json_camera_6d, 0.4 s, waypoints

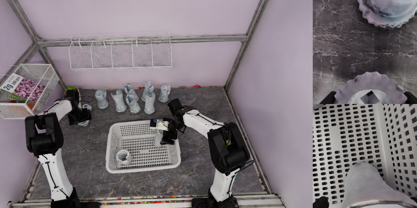R 33 165 891, -49 53 69, 6 -77 63, 88. L -442 100 1016, -8 42 90, 93 -29 21, 70. Camera 876, -1 -64 -77
{"right": {"position": [0.033, 0.165, 0.891], "rotation": [-0.867, -0.357, -0.348, 0.064, -0.772, 0.633], "gripper": 0.088}, "left": {"position": [-0.442, 0.100, 1.016], "rotation": [-0.350, -0.860, 0.372, 0.933, -0.288, 0.214], "gripper": 0.070}}

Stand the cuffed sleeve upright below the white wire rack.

{"right": {"position": [0.032, 0.163, 0.895], "rotation": [-0.865, -0.366, -0.342, 0.075, -0.770, 0.633], "gripper": 0.048}, "left": {"position": [-0.443, 0.101, 1.016], "rotation": [-0.351, -0.859, 0.372, 0.933, -0.288, 0.214], "gripper": 0.029}}
